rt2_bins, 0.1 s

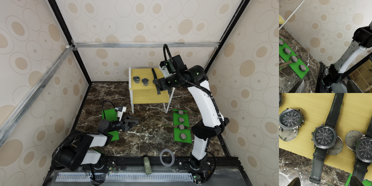R 356 -90 389, 58 24 -78, 40 -91 2, 63. L 197 68 225, 18 -97 15, -69 -1 72, 55. Camera -119 53 876, 64 0 -77, 0 -100 1

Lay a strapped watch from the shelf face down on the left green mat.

0 132 130 126 128 126 130 83 128 128 128 128 128 128 103
